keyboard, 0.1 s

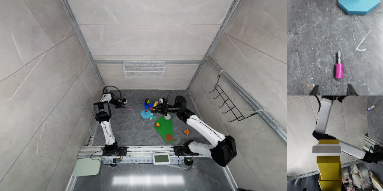R 89 576 356, -99 11 5, 10 97 -22, 17. L -214 825 547, 69 72 10, 1 13 -99, 35. Camera 910, 0 76 65, 100 0 0

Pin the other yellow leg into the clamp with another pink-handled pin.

R> x17 L> a2 f2 w1 k1 x1
